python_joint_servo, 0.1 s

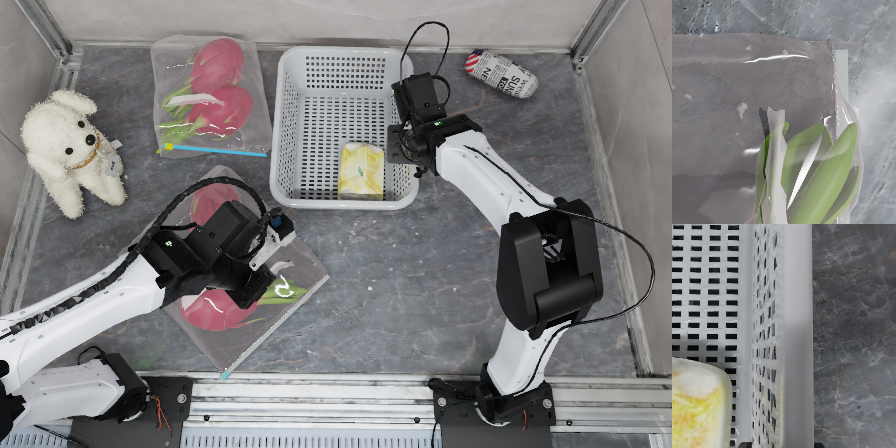R joints 21 108 80 -33 10 17, 447 -172 98, 50 -1 -87, -1 -100 0, 26. L joints -45 75 46 -39 8 -1, 190 86 88, 17 -36 -92, -71 -69 14, 2. Camera -49 -31 909, 38 0 -92, 1 -100 1
right.servo_j([0.363, 1.892, 1.402, -0.581, 0.182, 0.295])
right.gripper.move(0.026)
left.servo_j([-0.777, 1.307, 0.805, -0.687, 0.134, -0.026])
left.gripper.move(0.002)

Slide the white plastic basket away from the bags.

right.servo_j([0.364, 1.890, 1.399, -0.581, 0.184, 0.297])
right.gripper.move(0.018)
left.gripper.move(0.000)
